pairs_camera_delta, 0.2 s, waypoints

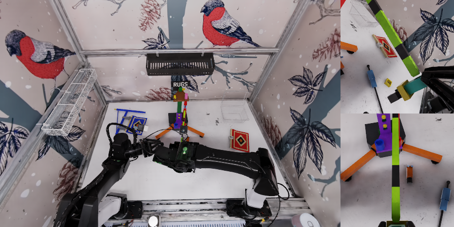R 53 146 729, 10 -20 97, 99 12 -8, 16. L -52 146 747, 93 -19 31, 33 4 -94, 44. Camera 876, -1 -65 -76

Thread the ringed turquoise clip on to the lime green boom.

R: position x=+0 y=-2 z=+2 rotation rx=+0.0 ry=+0.1 rz=-0.2 grip=-16 | L: position x=+0 y=+0 z=+0 grip=+1
